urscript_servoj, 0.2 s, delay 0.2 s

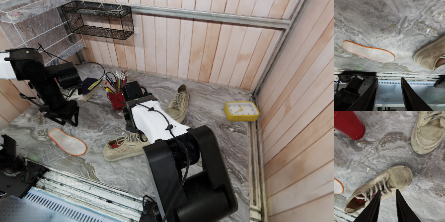R joints 41 76 50 -37 6 29, 250 -117 115, 40 21 -89, 19 -97 -15, 32. L joints -41 82 69 -77 3 -47, 170 145 149, -5 -3 -100, 10 -99 3, 49. Camera -103 -319 636, 65 20 -73, 29 -96 0
servoj([0.7077, 1.3234, 0.8795, -0.6488, 0.1107, 0.5046]) # right
rq_move(168) # right
servoj([-0.7211, 1.4328, 1.2041, -1.3453, 0.0587, -0.8185]) # left
rq_move(121) # left

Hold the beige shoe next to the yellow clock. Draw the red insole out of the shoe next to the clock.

servoj([0.3929, 1.2614, 0.7245, -0.4019, -0.3352, -0.2055]) # right
rq_move(242) # right
servoj([-0.9984, 1.7471, 1.5007, -1.2853, -0.0019, -0.3456]) # left
rq_move(201) # left
